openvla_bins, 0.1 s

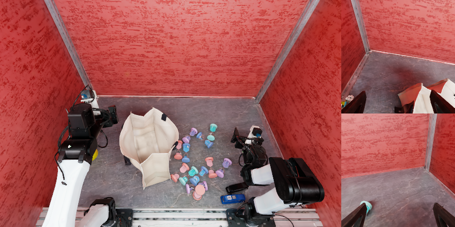R 382 93 881, 15 -73 67, 98 18 -3, 93. L -272 -15 694, -6 -49 87, 99 -16 -2, 87. Camera 888, 2 -63 -77

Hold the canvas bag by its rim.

128 128 128 128 128 128 255 131 136 122 120 133 120 214
